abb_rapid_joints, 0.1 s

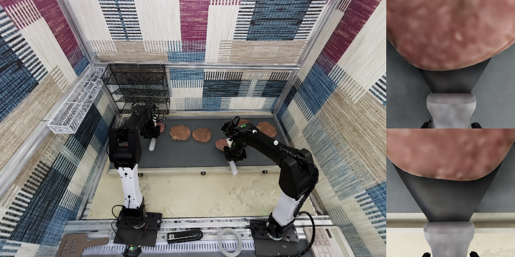R joints 32 105 85 -69 -1 27, 288 -123 102, -2 1 -100, 9 -100 -1, 31. L joints 2 118 99 -69 0 -3, 405 316 89, 3 0 -100, 9 -100 1, 31. Camera -133 55 865, 63 4 -77, 7 -100 1
T_ROB_R: MoveAbsJ [32.5,105.0,84.5,-69.1,-0.7,26.7], vmax, fine, tool0;
T_ROB_R: g_MoveTo 30.8;
T_ROB_L: MoveAbsJ [2.1,117.5,98.8,-68.5,0.5,-3.3], vmax, fine, tool0;
T_ROB_L: g_MoveTo 30.8;

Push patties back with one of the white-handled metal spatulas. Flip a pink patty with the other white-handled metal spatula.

T_ROB_R: MoveAbsJ [32.5,105.0,83.8,-71.1,-0.9,26.7], vmax, fine, tool0;
T_ROB_R: g_MoveTo 0.0;
T_ROB_L: MoveAbsJ [2.7,119.3,100.4,-66.4,0.1,-2.3], vmax, fine, tool0;
T_ROB_L: g_MoveTo 0.0;
